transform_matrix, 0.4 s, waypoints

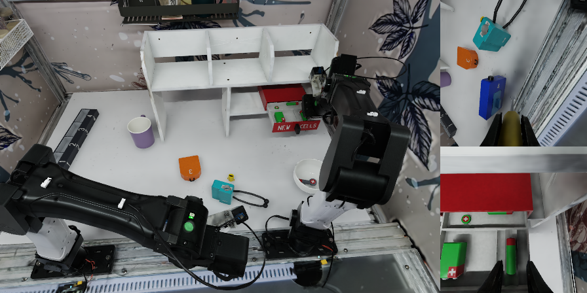R 356 -399 181, 62 0 -79, 1 -100 0, 25. L 13 -33 137, 53 -7 -85, -80 -35 -48, 19. Camera -227 -69 712, 65 -5 -76, -8 -100 -1
right matrix: 0.786 0.009 0.618 0.356 0.008 -1.000 0.004 -0.399 0.618 0.002 -0.786 0.181; gripper: 0.025
left matrix: 0.269 -0.805 0.529 0.013 -0.933 -0.355 -0.065 -0.033 0.240 -0.476 -0.846 0.137; gripper: 0.019

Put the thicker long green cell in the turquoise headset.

right matrix: 0.801 0.023 0.598 0.359 0.020 -1.000 0.012 -0.394 0.598 0.002 -0.802 0.169; gripper: 0.026
left matrix: 0.270 -0.804 0.530 0.013 -0.932 -0.356 -0.066 -0.033 0.241 -0.476 -0.846 0.138; gripper: 0.000
